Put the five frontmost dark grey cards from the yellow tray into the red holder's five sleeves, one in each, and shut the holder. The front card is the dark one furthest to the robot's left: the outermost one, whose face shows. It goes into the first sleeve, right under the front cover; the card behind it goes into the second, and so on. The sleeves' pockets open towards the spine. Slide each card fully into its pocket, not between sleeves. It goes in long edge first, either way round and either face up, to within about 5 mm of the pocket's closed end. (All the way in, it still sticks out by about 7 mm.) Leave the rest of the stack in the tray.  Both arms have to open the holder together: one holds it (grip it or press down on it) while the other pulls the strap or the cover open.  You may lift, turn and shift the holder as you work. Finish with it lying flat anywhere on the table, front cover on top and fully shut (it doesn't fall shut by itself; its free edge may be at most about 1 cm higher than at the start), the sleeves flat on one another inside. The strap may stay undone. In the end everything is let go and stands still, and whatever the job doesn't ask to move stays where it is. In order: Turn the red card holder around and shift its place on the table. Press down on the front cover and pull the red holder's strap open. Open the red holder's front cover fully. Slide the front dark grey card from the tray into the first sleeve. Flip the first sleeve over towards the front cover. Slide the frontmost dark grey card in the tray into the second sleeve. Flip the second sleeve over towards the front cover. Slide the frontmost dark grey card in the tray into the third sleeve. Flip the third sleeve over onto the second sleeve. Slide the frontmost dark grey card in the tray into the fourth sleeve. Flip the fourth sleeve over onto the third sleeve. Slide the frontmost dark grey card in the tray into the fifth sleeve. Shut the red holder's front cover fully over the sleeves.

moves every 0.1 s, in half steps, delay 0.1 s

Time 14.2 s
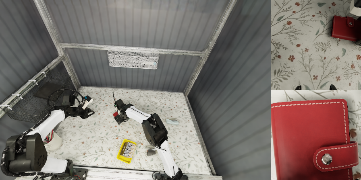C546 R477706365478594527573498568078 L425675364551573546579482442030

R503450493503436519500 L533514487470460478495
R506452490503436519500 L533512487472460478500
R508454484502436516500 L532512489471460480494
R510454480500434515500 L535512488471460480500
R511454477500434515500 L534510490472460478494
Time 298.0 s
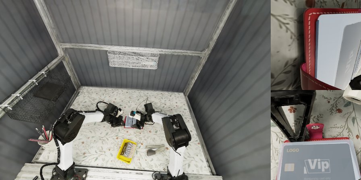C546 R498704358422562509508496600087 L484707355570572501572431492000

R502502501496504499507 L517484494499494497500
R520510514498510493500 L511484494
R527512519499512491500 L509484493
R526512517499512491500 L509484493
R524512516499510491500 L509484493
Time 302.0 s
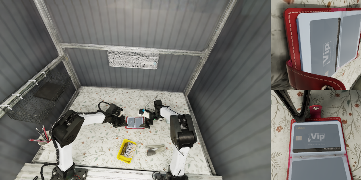C546 R514698357424564502504501600095 L489704353569572504572431494000

hold
L498494499500494500500
L494486498500490500500
L497486497500490500514
L498490495498492499507
L498502493496494500505
L497508490496496500500
L499508491
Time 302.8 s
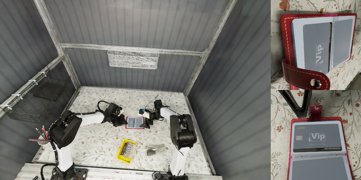C546 R514698357424564502504501600095 L488701355570571507572431496005

L499506491
L501506492497496501507
L501504492497496501507
L502502490497496501507
L504500491
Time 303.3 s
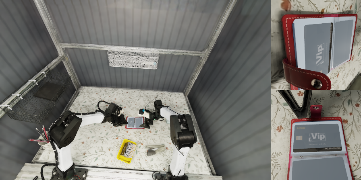C546 R514698357424564502504501600095 L488701355569572507572431497012

L504500491498498499505
L503498493
L503498493498498499505
L505496493
L505496493498498499506
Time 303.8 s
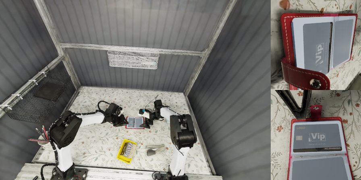C546 R514698357424564502504501600095 L489701354569572507572431497019

L507494494
L507492494498498499506
L507492494
L506490496498498499505
L508490497
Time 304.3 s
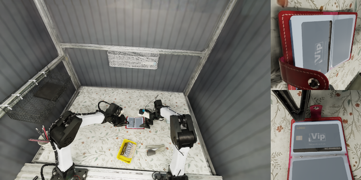C546 R514698357424564502504501600095 L489701354569572507572431497028

L508488497498498499505
L508488497
L506496496
L506502496
L503508497
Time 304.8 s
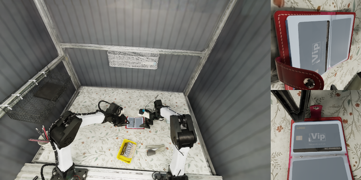C546 R514698357424564502504501600095 L490700354569572507572431497033

L503514497
L503512497
L503512497
L503514497
L504514495
L502514494
L502514494
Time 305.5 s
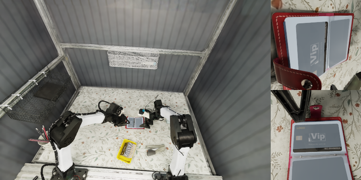C546 R514698357424564502504501600095 L490700354570571507572430497033

L498516493
L498514495
L497514497
L499510497
L499508497
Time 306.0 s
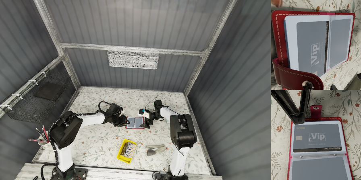C546 R514698357424565502504501600095 L490701354570571507572430498033

L499504497
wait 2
L498504499
L498510499
L500512500
L500514500
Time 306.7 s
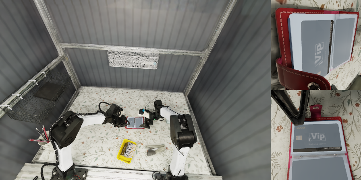C546 R514698357424565502504501600095 L490702353569572507572431499033

L502506501
hold
L503498503
L501498503
hold
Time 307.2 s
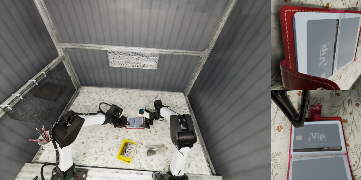C546 R514698357424565502504501600095 L490704353569572507572431499033

hold
L504498501
L506500500
L508500501
L510498502
L510498502
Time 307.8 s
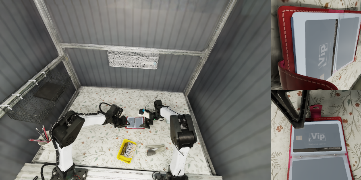C546 R514698357424565502504501600095 L491704353569572507572431498033

L514498503
L512498503
L510498502
L510498502
L510498502
L510498502
L508498501
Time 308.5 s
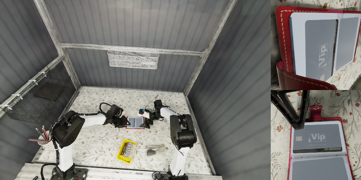C546 R514698357424565502504501600095 L491704353569572507572431499033

L507498503
L504498501
hold
hold
hold
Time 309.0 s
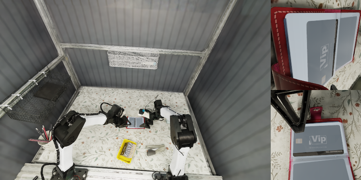C546 R514698357424565502504501600095 L493703353570571507572430498033

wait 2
L500498500
L502498501
L504498501
R489490474497504490500 L506496500
R477482450495508479500 L509494499
R473474438493512474500 L511492500
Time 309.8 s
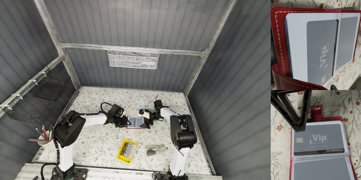C546 R514698355425566503505502600095 L493703353569572507572431499033

R465470435494512472500 L513486501
R472480435491518468500 L514480501
R478492436487520467500 L514478501
R478494431486520464500 L514476501
R478494429485522462500 L512476503503498499500
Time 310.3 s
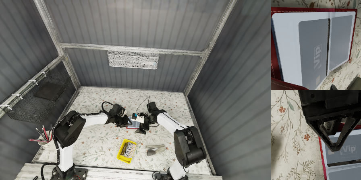C546 R506690341438578505510501600095 L495702353569572506572431499033

R486500437486522464500 L509476504
R488508433487522467500 L511472504503496499500
R488514431489522468500 L513468505503494497500
R493516448491518473500 L511468504503496497500
R489516446493518474500 L517462505503498497500
